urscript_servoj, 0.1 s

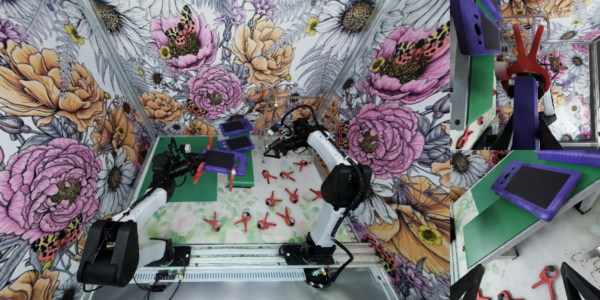R joints 0 114 105 -66 -49 -42, 425 -174 213, 17 76 -63, 79 -49 -37, 92. L joints -5 76 36 40 57 -90, 334 135 276, 47 -88 0, -1 0 100, 22. Camera -65 58 796, 65 -1 -76, -1 -100 0
servoj([0.0080, 1.9844, 1.8287, -1.1440, -0.8550, -0.7300]) # right
rq_move(1) # right
servoj([-0.0814, 1.3205, 0.6351, 0.6974, 0.9986, -1.5785]) # left
rq_move(195) # left

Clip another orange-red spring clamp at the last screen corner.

servoj([-0.0872, 2.0301, 1.7583, -1.2931, -0.7455, -0.9942]) # right
rq_move(255) # left
